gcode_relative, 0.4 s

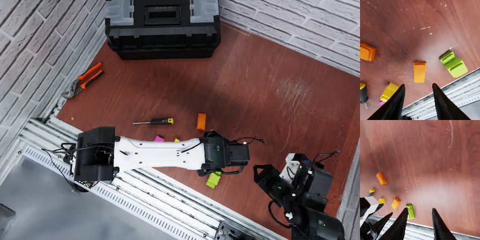R 232 -238 108, 31 27 -91, -25 -90 -35, 44. L 191 -49 63, -1 0 -100, -68 -74 1, 50. Camera 143 3 754, 20 10 -97, 44 -90 -1

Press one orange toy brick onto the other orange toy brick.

T1 G91 G1 X0.0 Y0.0 Z0.0 A0.0 B0.0 C0.0 S44.4
T2 G91 G1 X-1.0 Y1.2 Z-35.5 A0.3 B0.3 C-1.6 S51.3
